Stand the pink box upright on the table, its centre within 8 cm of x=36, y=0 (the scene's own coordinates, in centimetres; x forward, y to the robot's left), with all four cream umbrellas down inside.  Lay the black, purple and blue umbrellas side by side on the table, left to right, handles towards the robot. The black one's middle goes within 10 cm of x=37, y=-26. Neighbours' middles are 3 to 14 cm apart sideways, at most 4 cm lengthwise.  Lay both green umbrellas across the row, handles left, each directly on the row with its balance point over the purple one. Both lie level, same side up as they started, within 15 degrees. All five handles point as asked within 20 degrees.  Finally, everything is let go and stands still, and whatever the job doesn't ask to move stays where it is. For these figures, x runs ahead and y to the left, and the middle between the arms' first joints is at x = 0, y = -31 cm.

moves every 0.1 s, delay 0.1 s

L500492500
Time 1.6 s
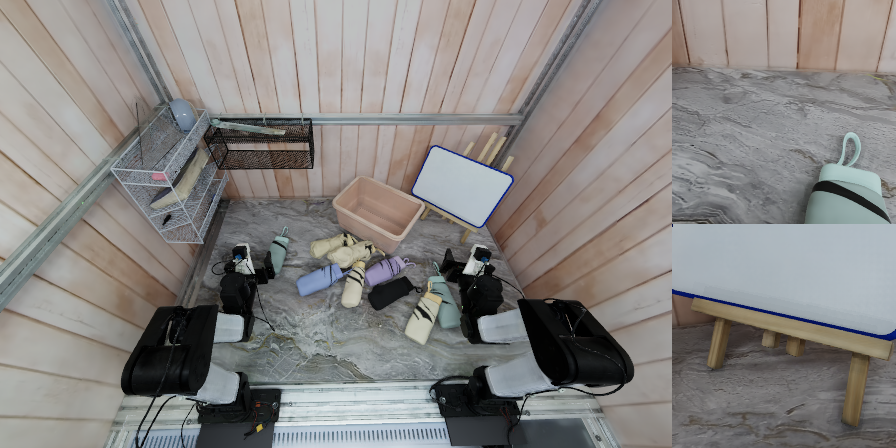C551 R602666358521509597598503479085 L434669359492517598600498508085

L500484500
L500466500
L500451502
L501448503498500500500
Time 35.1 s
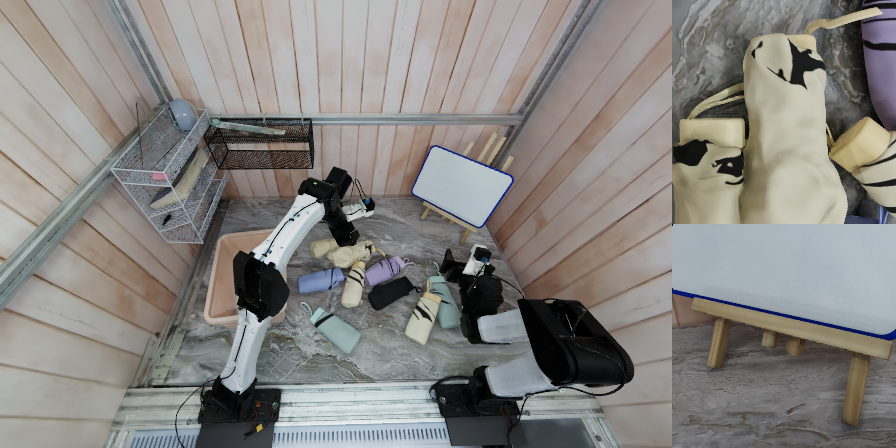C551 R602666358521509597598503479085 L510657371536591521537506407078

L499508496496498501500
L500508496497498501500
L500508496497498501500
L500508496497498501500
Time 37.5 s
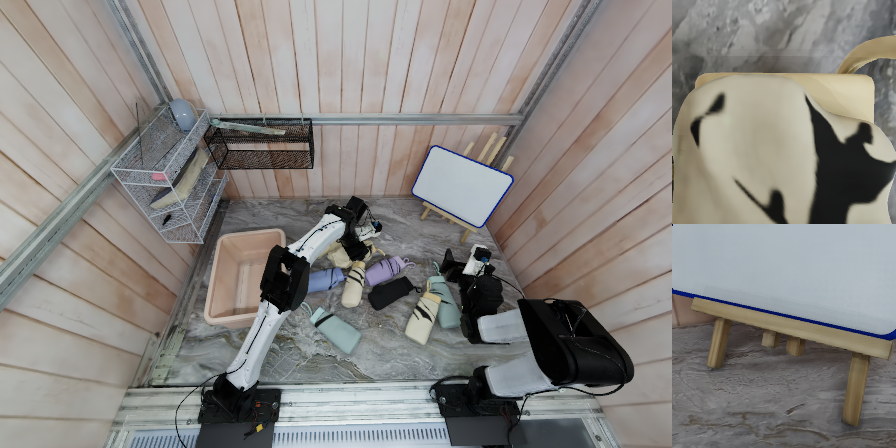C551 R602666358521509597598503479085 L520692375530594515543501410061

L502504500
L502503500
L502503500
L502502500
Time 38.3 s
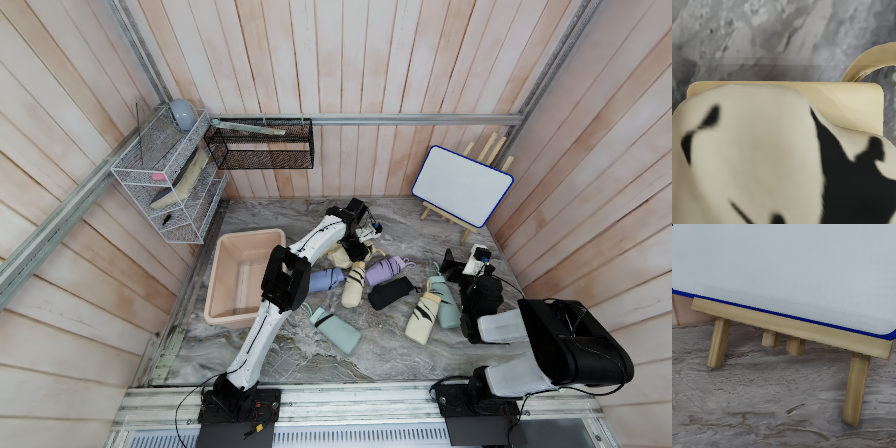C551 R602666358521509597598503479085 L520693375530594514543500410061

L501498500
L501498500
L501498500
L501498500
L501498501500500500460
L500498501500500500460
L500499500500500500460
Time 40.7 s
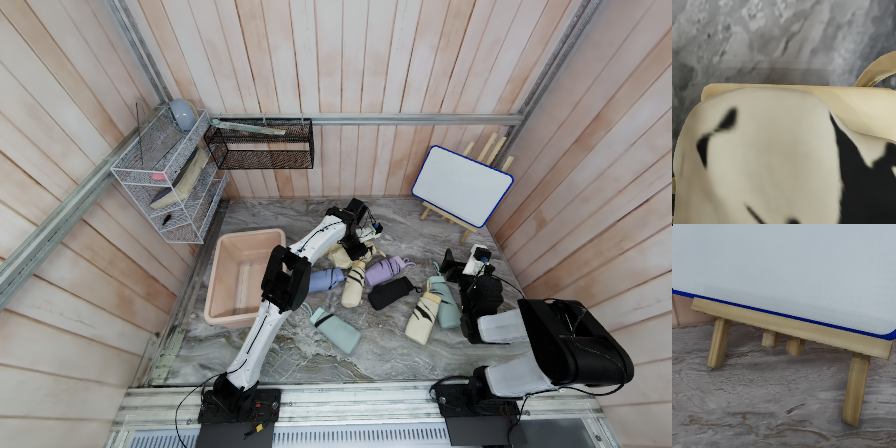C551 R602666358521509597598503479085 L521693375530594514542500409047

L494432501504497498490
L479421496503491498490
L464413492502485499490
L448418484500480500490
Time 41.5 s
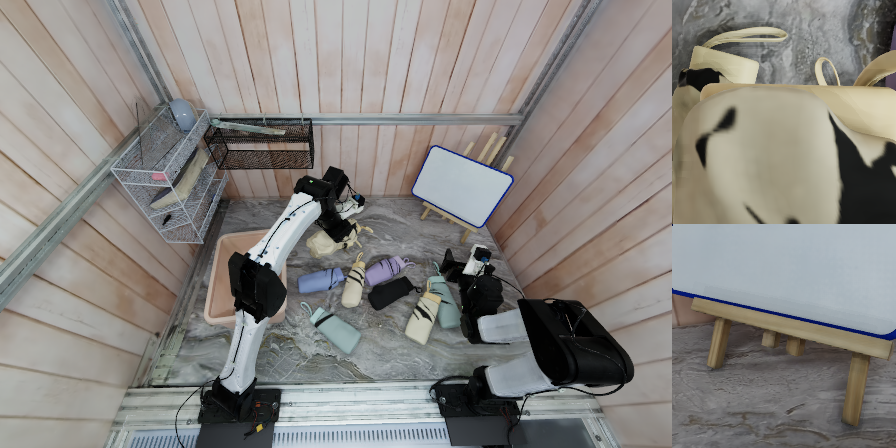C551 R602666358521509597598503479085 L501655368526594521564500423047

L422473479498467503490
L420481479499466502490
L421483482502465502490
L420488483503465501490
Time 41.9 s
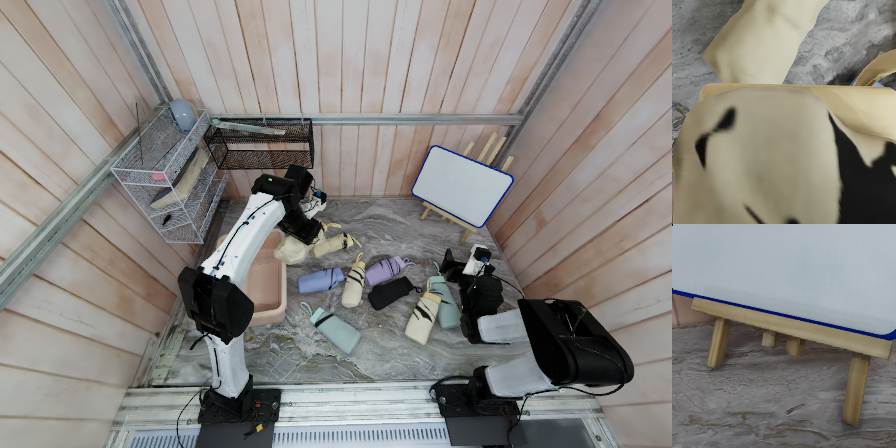C551 R602666358521509597598503479085 L476648359515596522585499447047

L422490485505465501490
L422492486506466501490
L422493486507466501490
L425504488508468501490
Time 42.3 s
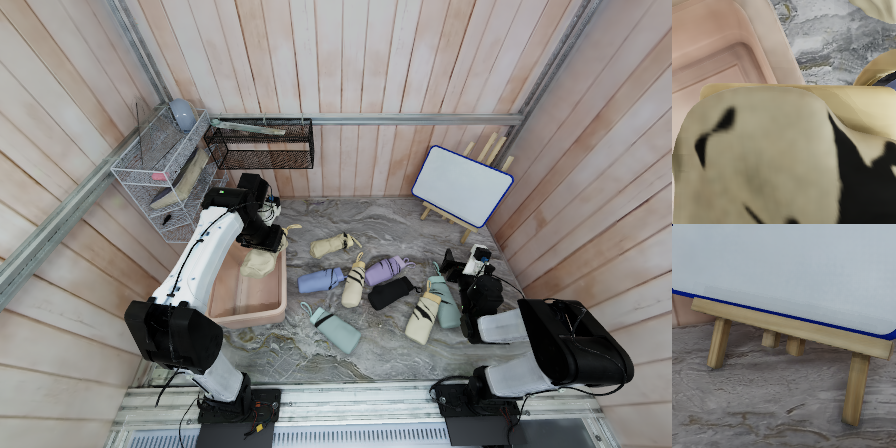C551 R602666358521509597598503479085 L450647350506597526598500480047

L428514489508469501490
L449538496507478501490
L468555505507486502490
L485563513507494502490
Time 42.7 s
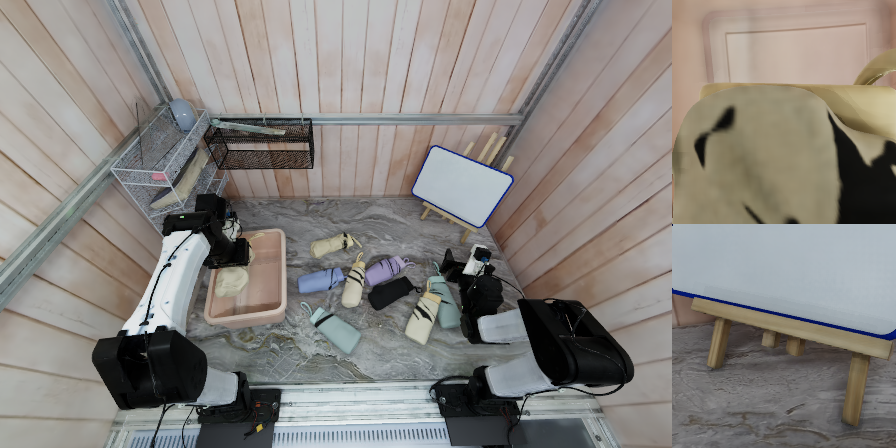C551 R602666358521509597598503479085 L429656341497596526599500510047

L492560520509497502490
L492548525511498503490
L493543527512498503490
L493537526510498502490
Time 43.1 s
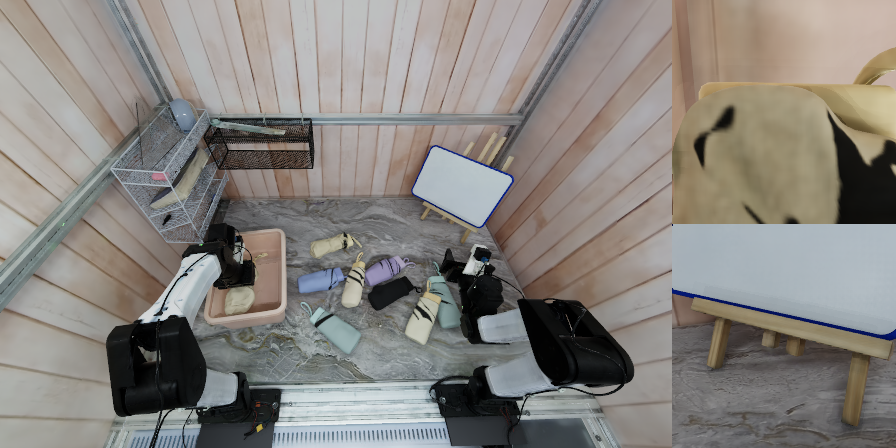C551 R602666358521509597598503479085 L428678339497597526599500512047

L493535523508498502490
L493526521507498502490
L494519519506498502490
L494510517506498502490
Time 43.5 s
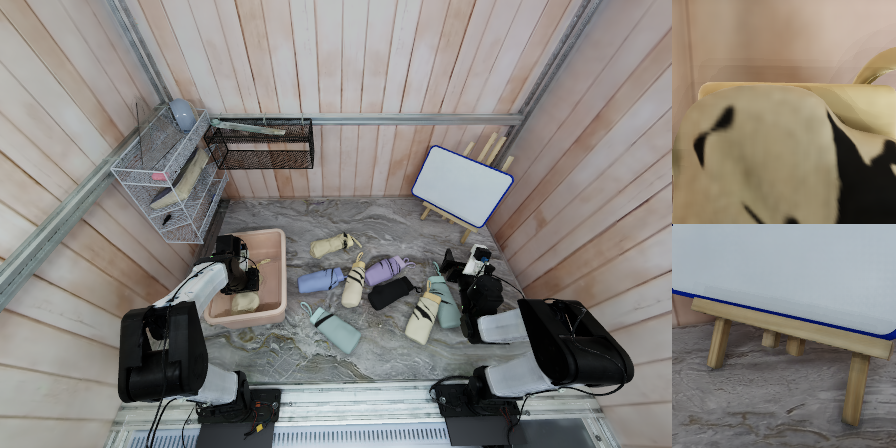C551 R602666358521509597598503479085 L428689341496596529599500513047

L495505515505498501490
L495502512503498501490
L495502510
L495502508
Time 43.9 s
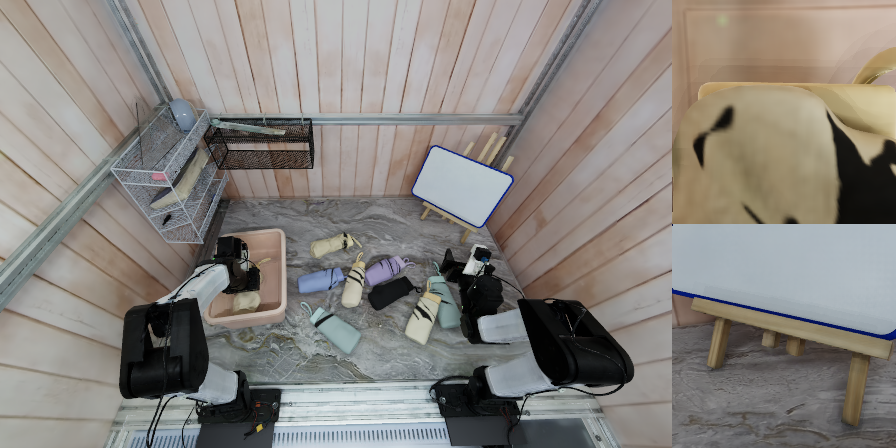C551 R602666358521509597598503479085 L428691343496595532599500513047

L495502508
L496501508
L497498508
L497496507
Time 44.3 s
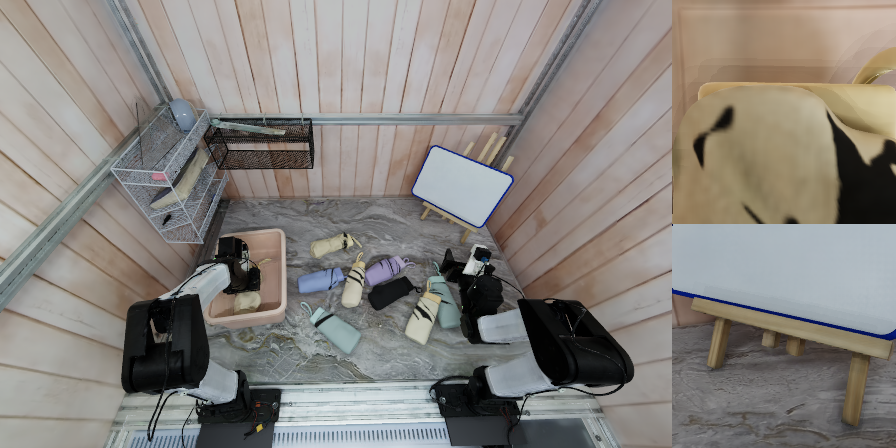C551 R602666358521509597598503479085 L428692343496595531599500513047

L497496505
L498497503
hold
hold
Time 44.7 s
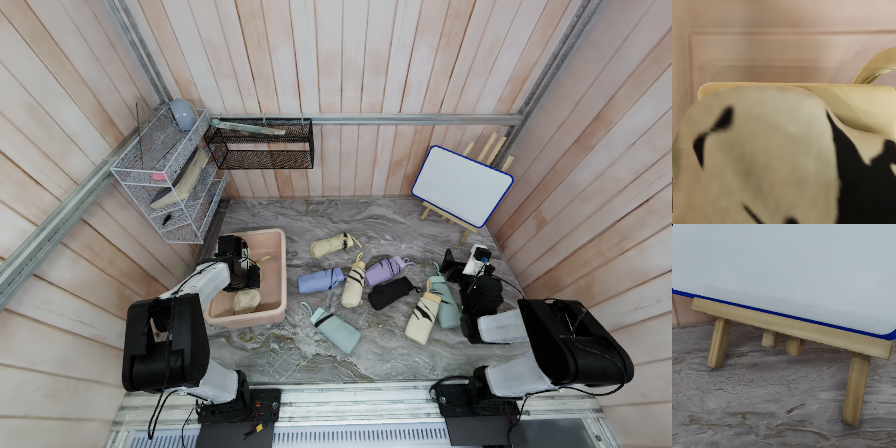C551 R602666358521509597598503479085 L427691345495594533599500514047

hold
hold
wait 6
L501501499500500500523
L500500499500500500523
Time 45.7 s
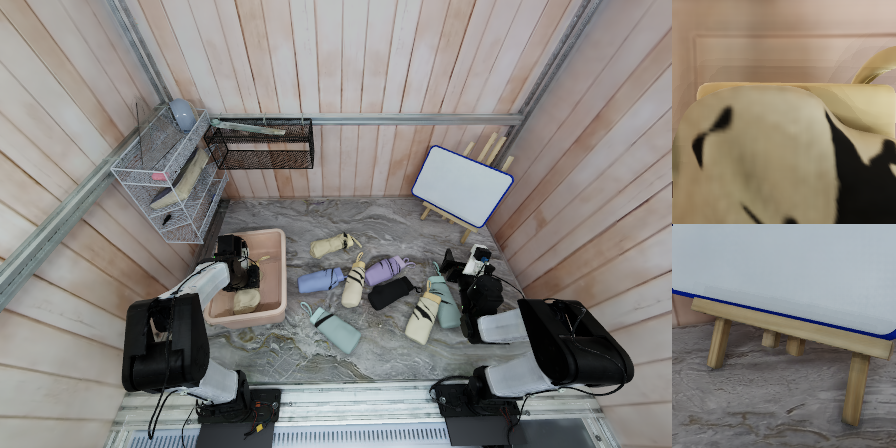C551 R602666358521509597598503479085 L427691345495594533599500514048

L500500499500500500521
hold
hold
hold
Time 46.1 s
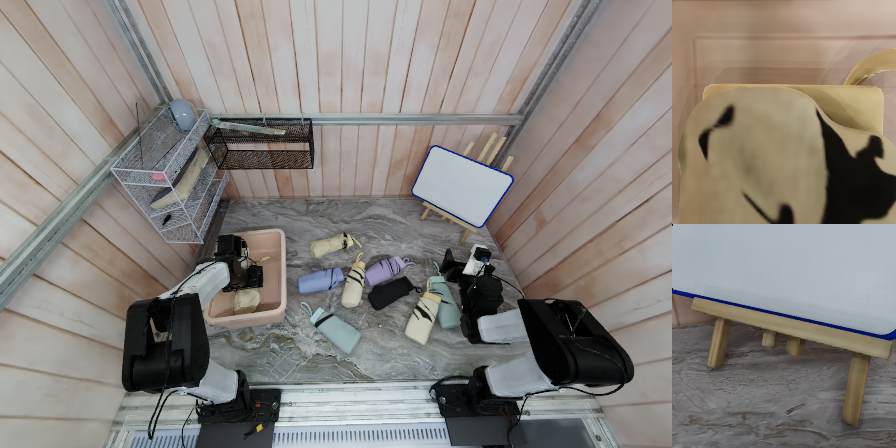C551 R602666358521509597598503479085 L427691345495594533599500514069

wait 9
L501489496
L501477493
L502454488
L502436487
L503423485500501500500
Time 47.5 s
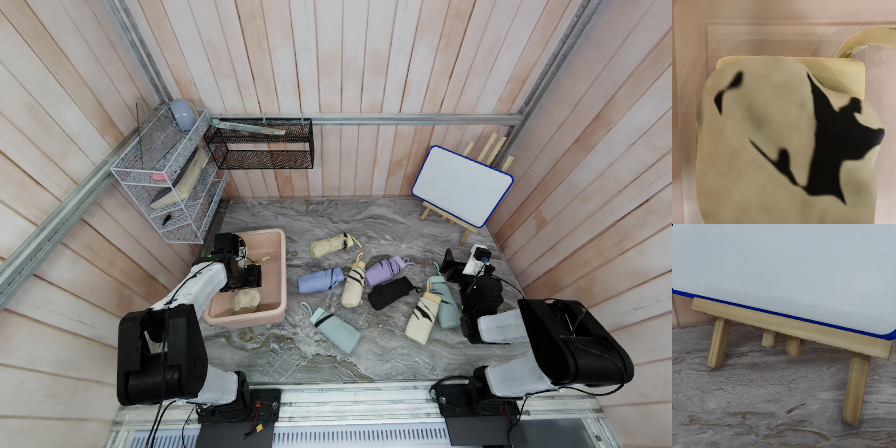C551 R602666358521509597598503479085 L427683343495594534599500514069

L505421478497502500500
L523435485492512500500
L540447495489522501500
L560472511488534502500
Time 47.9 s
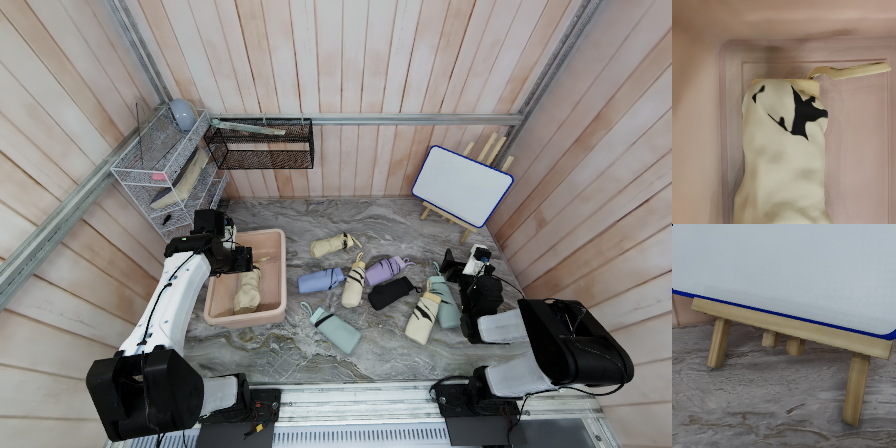C551 R602666358521509597598503479085 L429656343494592540599501511069

L569493522487541503500
L571508528488545503500
L572509533491546502500
L572507536496547501500
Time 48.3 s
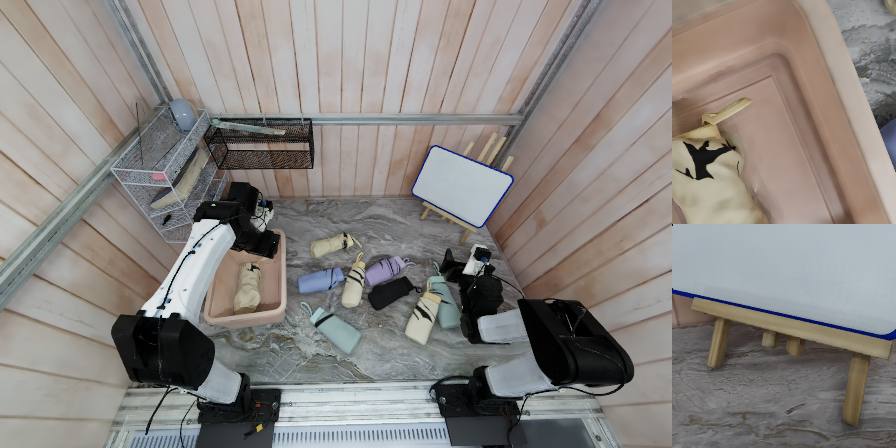C551 R602666358521509597598503479085 L450650353505595532596505471069

L574507538498548499500
L574512537500548499500
L574518537500548498500
L565520528500543498500
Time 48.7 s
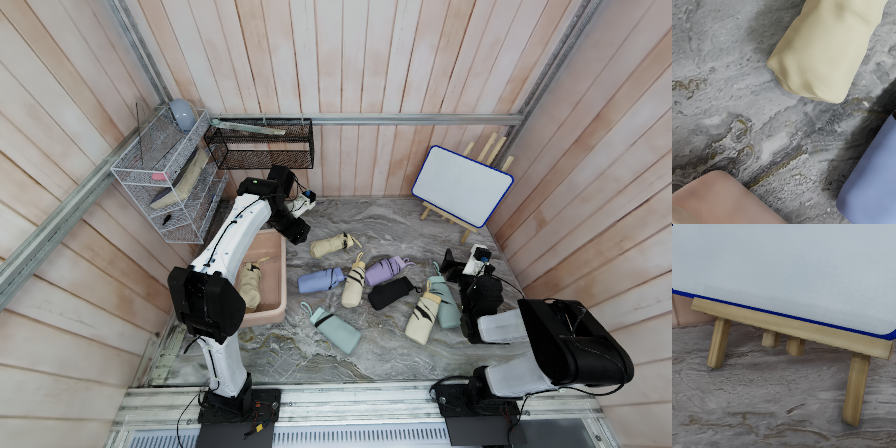C551 R602666358521509597598503479085 L471652368517594528573507432069

L556518522500538498500
L540514510499529498500
L530510504499521498500
L519509495497514498500
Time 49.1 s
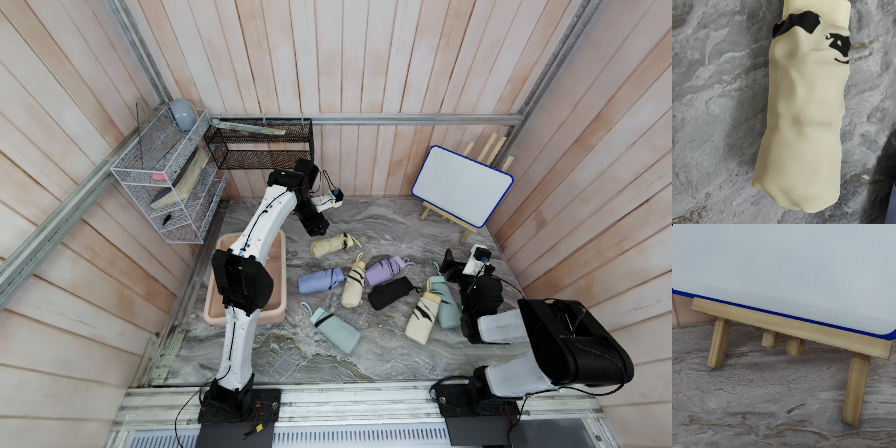C551 R602666358521509597598503479085 L486656378526593525547511412069

L514508493496509498500
L511509494496506498500
L511508495496505498500
L511509496496504498500
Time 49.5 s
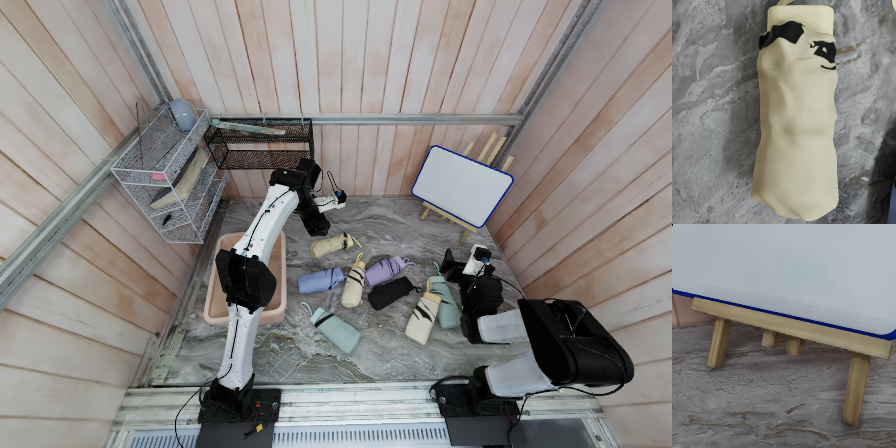C551 R602666358521509597598503479085 L488656378527593523541511409069

L511509496496504498500
L509509496497503498500
L507506496498502499500
L503502498
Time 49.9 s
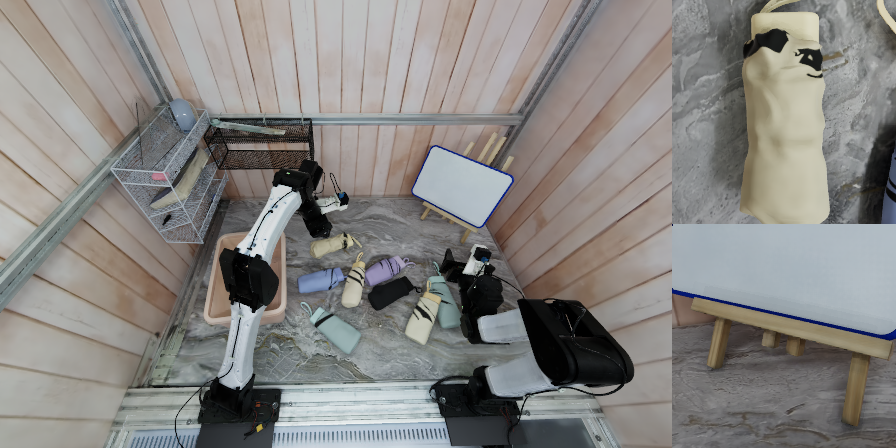C551 R602666358521509597598503479085 L490658377529594520538508408069

hold
hold
hold
hold
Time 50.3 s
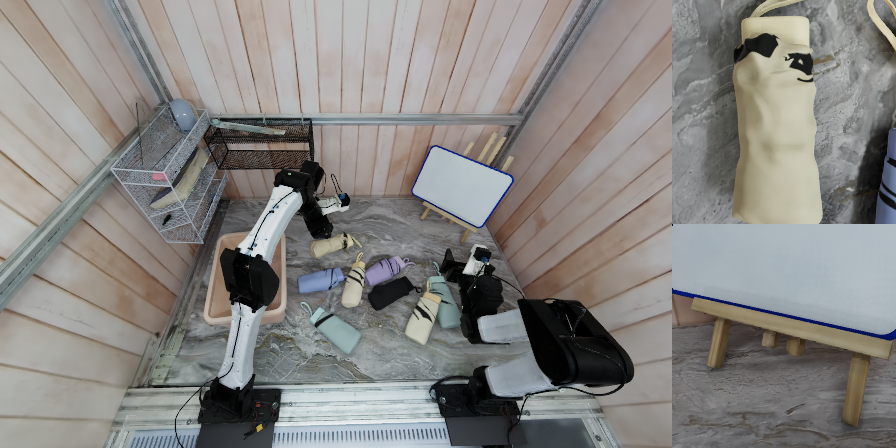C551 R602666358521509597598503479085 L491658377529594519538507408069

hold
L500498502
L499498501
L499498501
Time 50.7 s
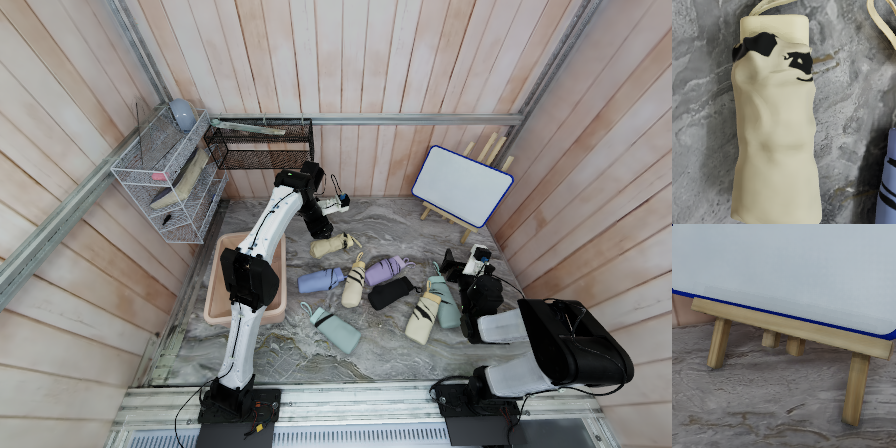C551 R602666358521509597598503479085 L491659377529594519538507408069

L499498501
L499497500
L499497501
L502509503499500501509
L505520506497500501509
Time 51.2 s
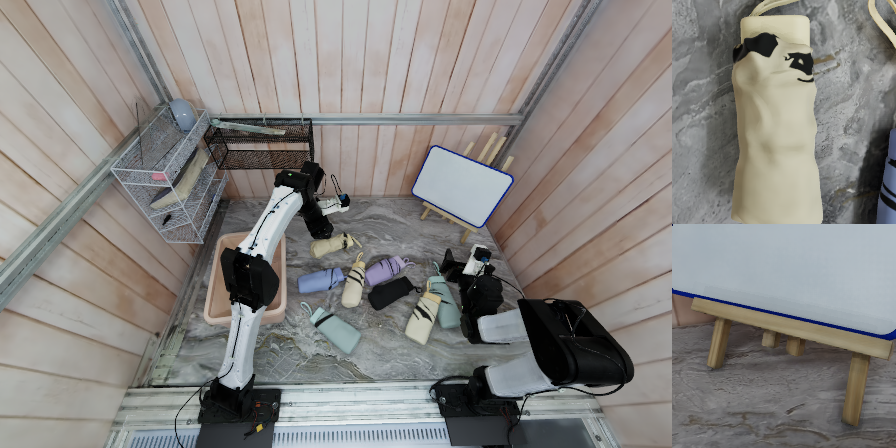C551 R602666358521509597598503479085 L491659377529594519538507408071

L509541511495500503505
L514560516493500504500
L516569515492500504500
L515566513494499504500
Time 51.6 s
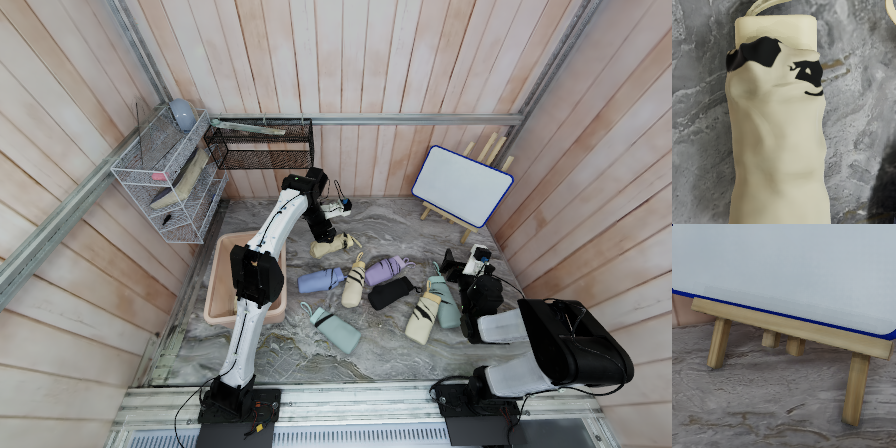C551 R602666358521509597598503479085 L493670380528595514537503407078

L511553509497499503500
L509542508
L506535506
L505531505
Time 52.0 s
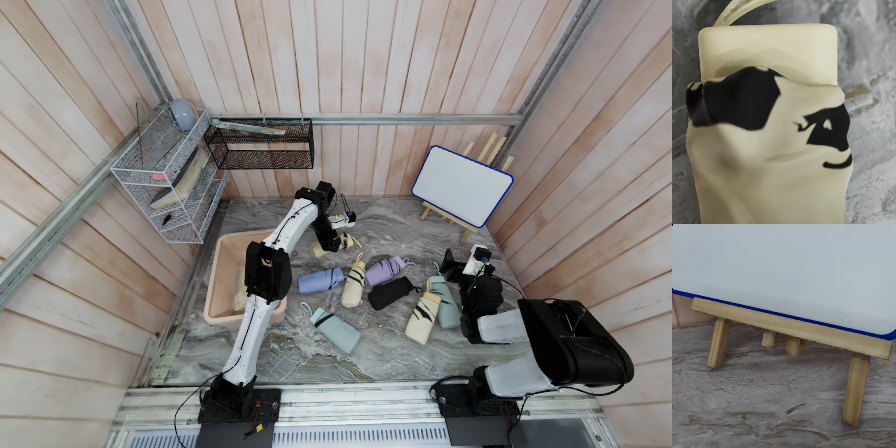C551 R602666358521509597598503479085 L496685382526596510536499407078

L504522505
L502517503
L501514501
L500514499
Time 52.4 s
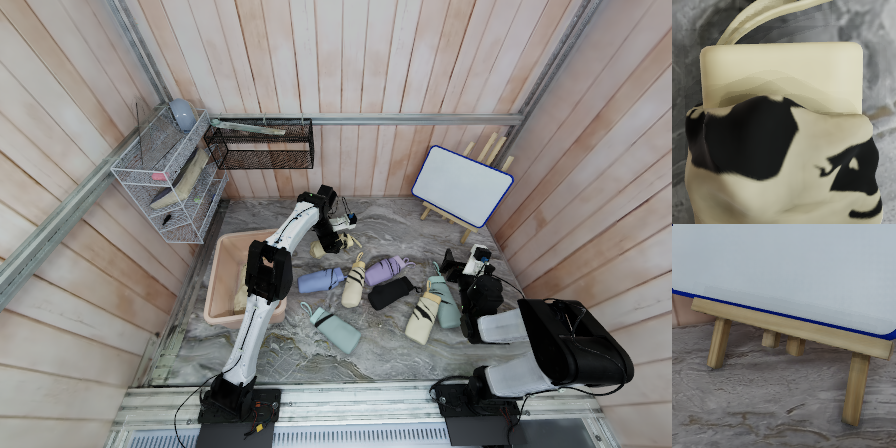C551 R602666358521509597598503479085 L498689383527596512536501407078

L500514497498499502500
L499514497498499502500
L499513497498499502500
L500507499
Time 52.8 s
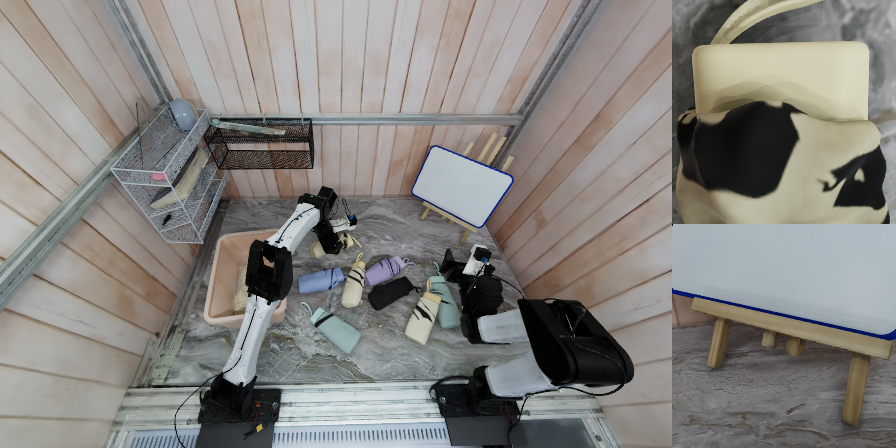C551 R602666358521509597598503479085 L498691383526596511537501407078

L500503500
hold
hold
hold
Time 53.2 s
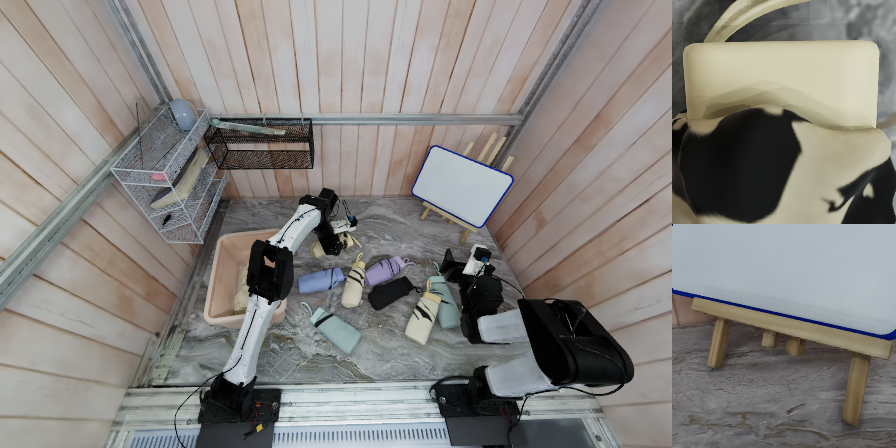C551 R602666358521509597598503479085 L498692383525596511537501407078

L499500499499500500460
L499499499499500500460
L500499499499500500460
L499499500500500500460
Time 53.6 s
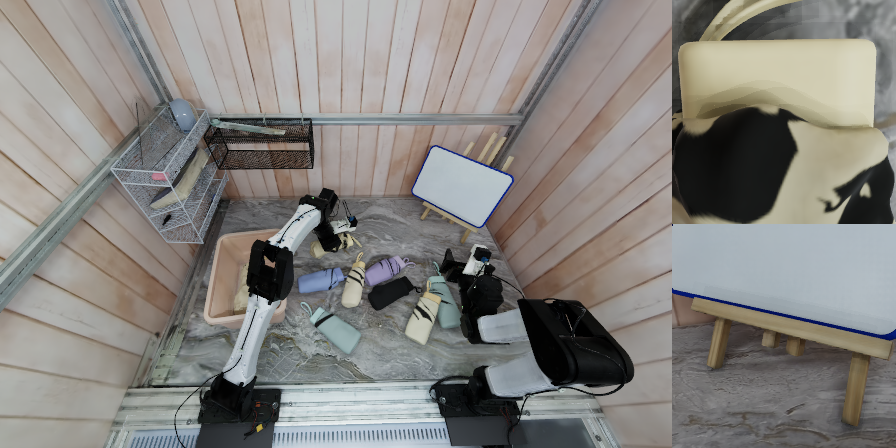C551 R602666358521509597598503479085 L498692383525596511537501407047

L500499500500500500460
L500499500500500500460
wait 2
L500487501502500499490
L500474501504500498490
L500451501508499496490
L500429502512499494490
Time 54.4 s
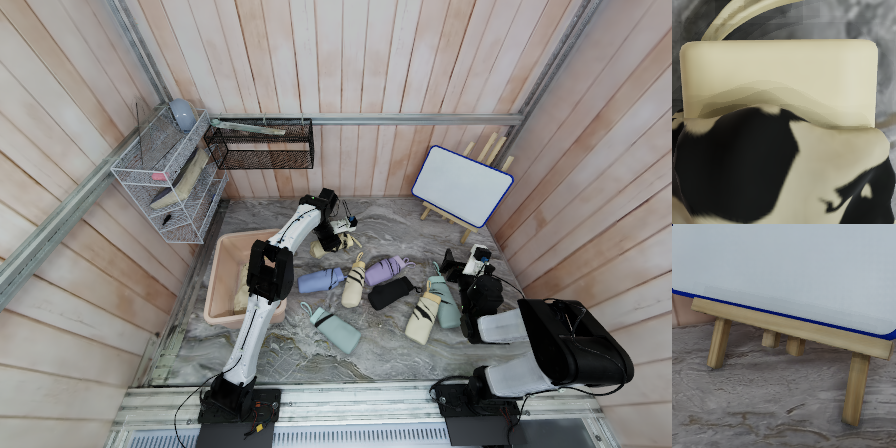C551 R602666358521509597598503479085 L498692383525596511538501407046

L501403503517498492490
L502384505521498490490
L496379501521495489490
L491381497519491489490
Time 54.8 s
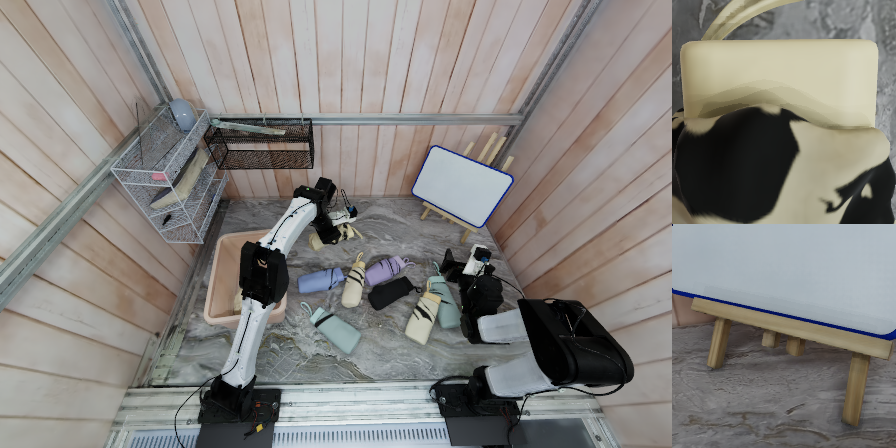C551 R602666358521509597598503479085 L497674383529594520539507408046

L471404480509480492490
L454423467501469494490
L436445456494459496490
L428458453491453497490
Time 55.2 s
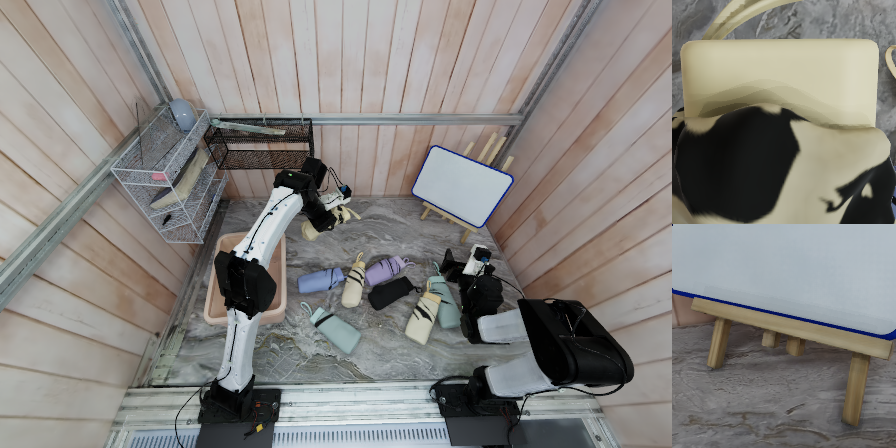C551 R602666358521509597598503479085 L491651376529591529555509417046

L427470453492450498490
L429476453493449498490
L430483452495448499490
L430487452497448500490
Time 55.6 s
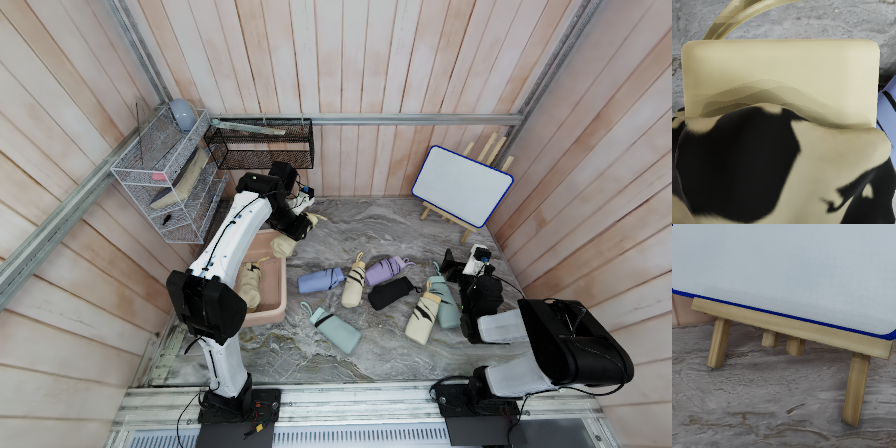C551 R602666358521509597598503479085 L468647361514596526588500452046

L433501455500450501490
L437513457502452502490
L455534473505465502490
L472549490508476502490
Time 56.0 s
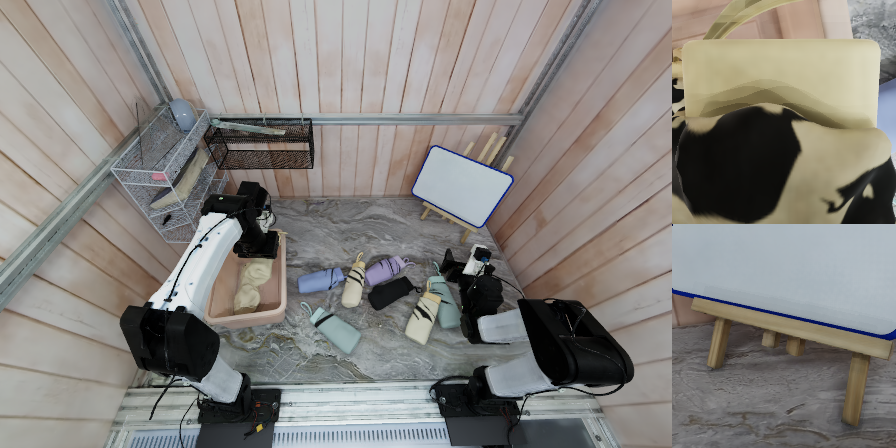C551 R602666358521509597598503479085 L448652344500598519600500498046

L487556506510487501490
L494555516512493501490
L495544521515496501490
L496538523515497501490
